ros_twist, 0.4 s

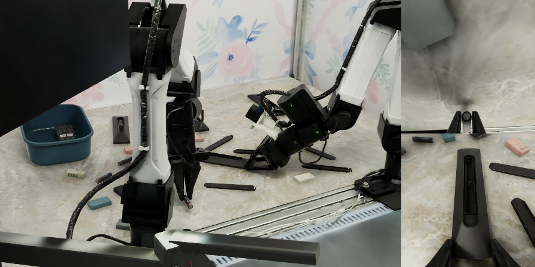R 216 -59 16, 59 52 -62, 66 -75 0, 43. L 140 160 24, -27 5 -96, -18 -98 0, 9. Camera -829 658 639, 80 -44 -40, -48 -88 1

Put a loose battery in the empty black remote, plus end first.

right_twist: {linear: {x: 0.000, y: 0.000, z: 0.000}, angular: {x: 0.00, y: 0.00, z: 0.00}}
right_gripper: {position: 0.032}
left_twist: {linear: {x: 0.073, y: -0.074, z: 0.053}, angular: {x: 0.00, y: -0.14, z: 0.49}}
left_gripper: {position: 0.000}
